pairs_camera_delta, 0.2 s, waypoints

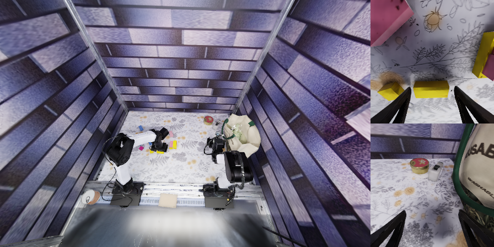R 255 132 946, 19 -42 89, 98 11 -15, 94. L -206 228 932, -3 63 78, 99 10 -5, 80. Camera 894, 2 -63 -78

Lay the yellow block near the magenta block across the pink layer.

R: position x=+0 y=+0 z=+0 | L: position x=-2 y=+5 z=+2 rotation rx=-0.1 ry=-0.5 rz=-0.5 grip=+1
